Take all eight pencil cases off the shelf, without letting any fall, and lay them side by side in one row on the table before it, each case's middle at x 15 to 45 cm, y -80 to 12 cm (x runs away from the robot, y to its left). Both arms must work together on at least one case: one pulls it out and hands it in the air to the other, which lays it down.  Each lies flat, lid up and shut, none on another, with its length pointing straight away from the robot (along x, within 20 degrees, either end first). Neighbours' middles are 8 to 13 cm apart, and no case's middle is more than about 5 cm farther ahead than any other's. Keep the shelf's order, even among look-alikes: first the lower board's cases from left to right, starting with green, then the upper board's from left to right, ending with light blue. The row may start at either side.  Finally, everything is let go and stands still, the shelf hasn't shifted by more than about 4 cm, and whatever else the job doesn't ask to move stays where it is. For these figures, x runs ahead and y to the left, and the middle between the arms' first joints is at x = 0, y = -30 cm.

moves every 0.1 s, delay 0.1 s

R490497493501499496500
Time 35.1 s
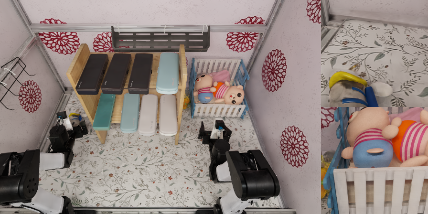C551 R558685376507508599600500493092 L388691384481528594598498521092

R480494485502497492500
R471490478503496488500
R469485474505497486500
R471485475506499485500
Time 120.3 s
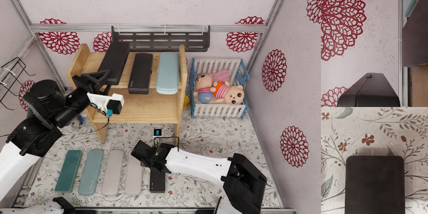C551 R495692340500585553600501499091 L459596358557499582500600501027

R529465498499500498500 L493495461498497501490
R526468497 L492489459500496500490
R523471496498500499500 L493485460501495499490
R519476497 L494486468501495499490
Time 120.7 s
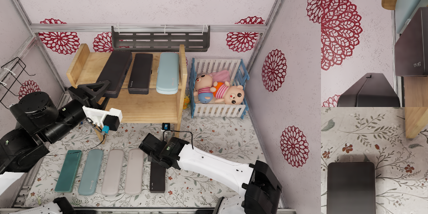C551 R503682340501584554600500497091 L461594342561502580498600499027

R518478497 L496488472500494499490
R518478497 L498489472500493500490
R516478497 L499489474500493499490
R516476497 L499490473500492499490
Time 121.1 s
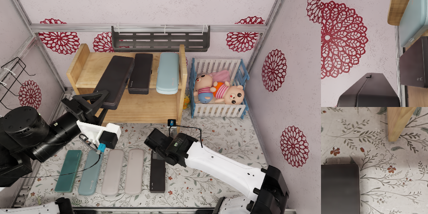C551 R508677340503584553600499496091 L463591331563502578498600500027

R517476497498499501500 L499492474500491499490
R515480497 L498494480499490499490
R515480497 L498496479499490498490
R515480496 L500501478499490498490
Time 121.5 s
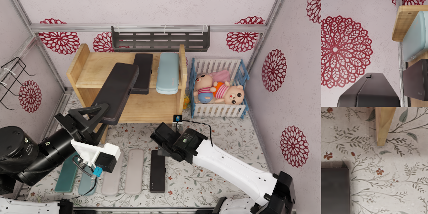C551 R512671340504584553600499495091 L466588318564501576498600501027

R514481497 L502503477500491498490
R513481497499499501500 L503509477500491498490
R512483497 L504515478499491498490
R512483497 L508521475499491497490
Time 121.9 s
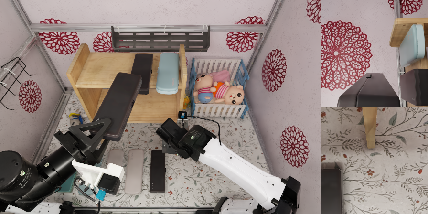C551 R517666340505585553600498494091 L470591307564502577496600501027

R510487497 L505515483499492497490
R509487498 L504520488499492496490
R508487498498498502500 L504526489498493495490
R509486499 L505533486498495495490
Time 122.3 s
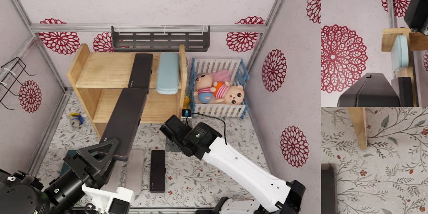C551 R520664340506585553600498493091 L473597300563502578494600502027

R507488498 L504524489498496495490
R506489497499499502500 L503525494498496494490
R506489497 L501528496497496493490
R507488499 L503538495498497494490
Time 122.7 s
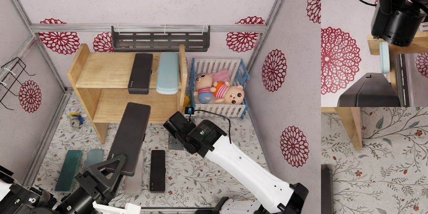C551 R522661341506585552600497493091 L476609295562502578494600502027

R506490499 L503528496498498494490
R505490498 L502528498497498494490
R504490498500499503500 L501528500497498493490
R505489499500499503500 L501537500498498494490
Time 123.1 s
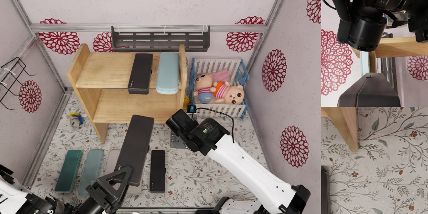C551 R524660341507585552600497492091 L478619294563502578494600502027

R505490499500499503500 L501529501498498495490
R504491498 L502528502498498495490
R503492498500499503500 L503529503498498494490
R502492498500500503500 L504540503498499496490
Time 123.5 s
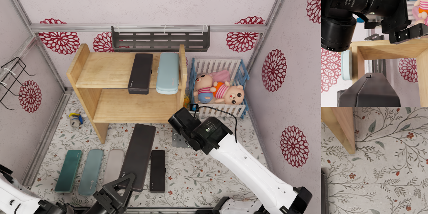C551 R525658342507585552600497491091 L479630293563502578495600502027

R502492498 L503531503499499497490
R501492498 L506528505498500496490
R501494498500501503500 L508531505498500495490
R501494499500501503500 L510540506499500496490
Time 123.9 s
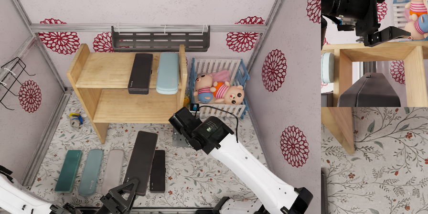C551 R526658341507585552600497490091 L480642294563502578496600501027

R501494499500501503500 L509532504499500497490
R500495499500502503500 L511528506499501496490
R498497499500503503500 L513526508498501494490
R498500498499503502500 L514534510498500495490
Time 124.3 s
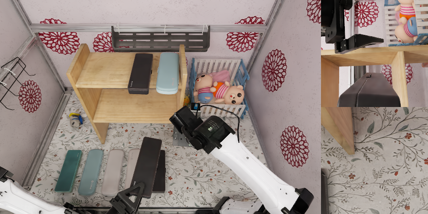C551 R526656341507585552599499489091 L484655296563502578495600501027

R496503498499503501500 L519536511499501496490
R495505498499503500500 L522532512498502495490
R494506499499503500500 L524527513498502493490
R493507499 L527520515498503493490
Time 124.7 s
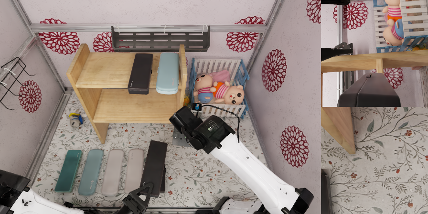C551 R526657341507585552599500486091 L490668300563504578492600502027

R493507500500503499500 L531515517499503493490
R493508499500504499500 L534510519499503493490
R495507500500503498500 L527500512499503492490
R497507501501503498500 L528493511499503492490
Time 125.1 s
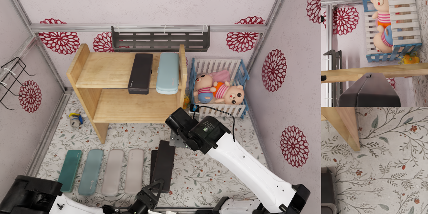C551 R523658340507586551599502483091 L500677306564505577492600501027

R498507501501503497500 L527490512500503493490
R498507501501502497500 L529492515500502494490
R498508501500502497500 L525496514500502497490
R499508501500502497500 L518497509500502498490
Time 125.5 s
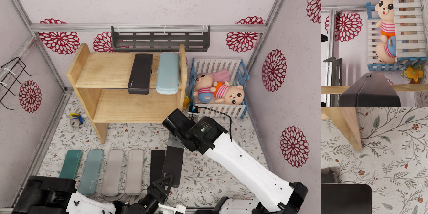C551 R522658340508586551598502481091 L509676311565503576496600500027

R499508501500501497500 L515496507
R499508500500501496500 L512498506
R499509501500501496500 L511501507
R499509501500501496500 L509502507
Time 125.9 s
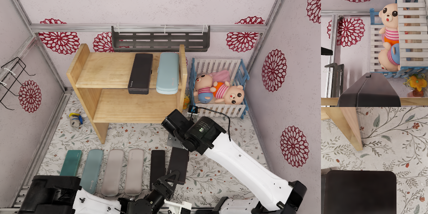C551 R521659340508586551598503481091 L513674312566501575499600499027

R499509501500501496500 L508502507
R499508501500501497500 L508502507
R499508500500501497500 L509501507
R500508501500501497500 L507502506
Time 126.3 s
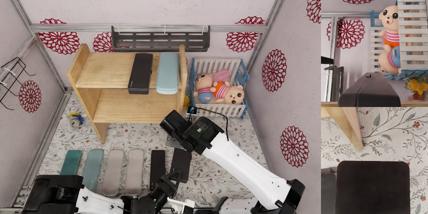C551 R521659340508586551598503479091 L516673313567501575499600499026

R500508501500500496500 L504502504
R500507501500500496500 L501503503
R500507501500500496500 L500503503
R500506501 L500502503
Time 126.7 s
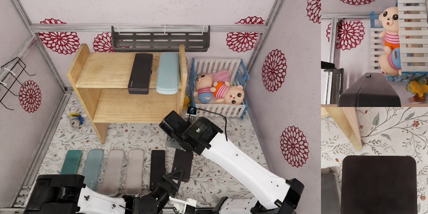C551 R521660340510586550598501479091 L516673314567502574498600499026

R500503501 L500502503
L500502503
L500501502
hold
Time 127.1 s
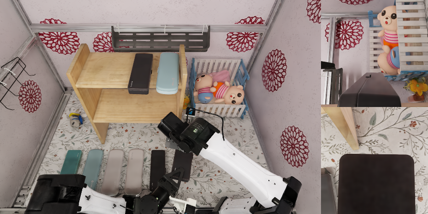C551 R521661340511585551598499479091 L516674314566502575497600500026

L500498500
L500497500
L500497500
L500498500
hold
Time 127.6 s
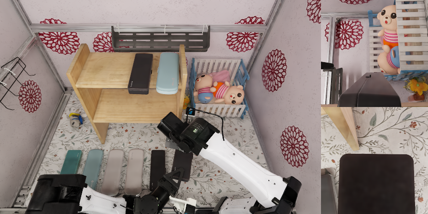C551 R521661340512585551598499479091 L517674314566502575497600500026

hold
hold
hold
hold
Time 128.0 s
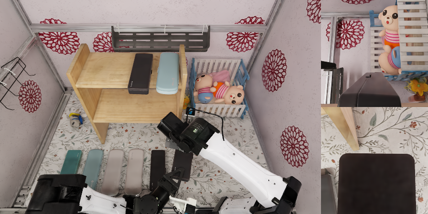C551 R521661340512585551598499479091 L517674314566502575498600500027

R500508500
R501517500
R501523500
R500520501
R499513502503500504500
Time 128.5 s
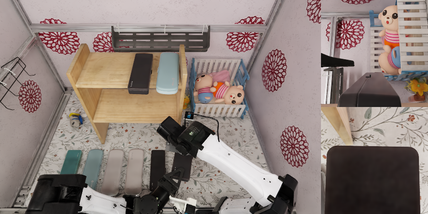C551 R522670339515586548598495479091 L517674314566502575498600500027

R498508502504500504500
R498502502503500504500
R498501502503500503500
R499502502502500503500
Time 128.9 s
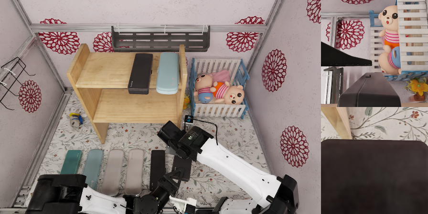C551 R521673340513586549598497479091 L517674314566502575498600500027

R500504500
R500504500
R500504500502500502500
R500502500502500502500
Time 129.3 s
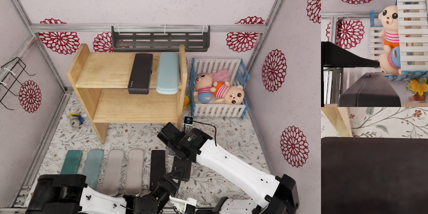C551 R521676340513586549598497479091 L517674314566502575498600500027

R500499500502500502500
R500496501502500503500
R500496500502500502500
R501496500
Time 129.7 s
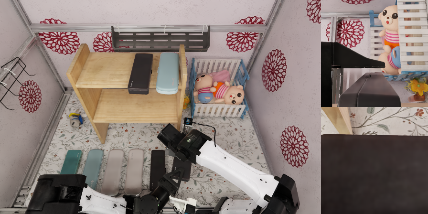C551 R521676340512586550598498479091 L517674314566502575498600500027

R501497500
hold
hold
R501500500500500500460
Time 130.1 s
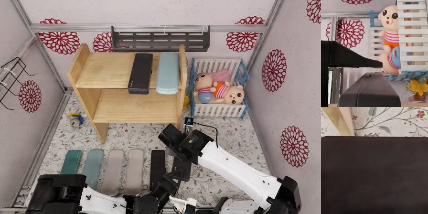C551 R521676340511585551598499479091 L517674314566502575498600500027

R501501500500500500460
R501501500500500500460
R500501500500500500460
R501500500500500500460
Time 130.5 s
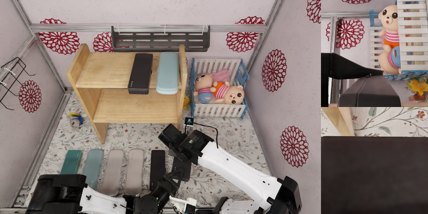C551 R521676340511585551598500479068 L517674315566502575498600500027

R501500500500500500460
L500500500500500499540
L500499500500500499540
L500500500500500499540
